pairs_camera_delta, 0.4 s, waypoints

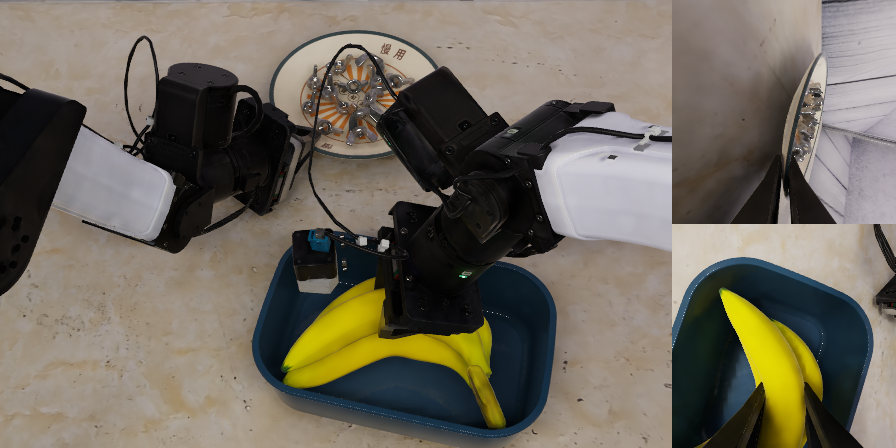R 46 72 731, -38 49 79, -6 -86 50, 33. L -31 -88 904, 59 -27 76, 28 -81 -51, 4. Camera 696, -3 -59 -81

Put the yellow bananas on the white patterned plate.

R: position x=+0 y=-13 z=-19 rotation rx=+0.6 ry=-0.5 rz=+0.3 grip=-33 | L: position x=+2 y=-22 z=-23 rotation rx=+3.2 ry=+1.4 rz=-0.6 grip=-4
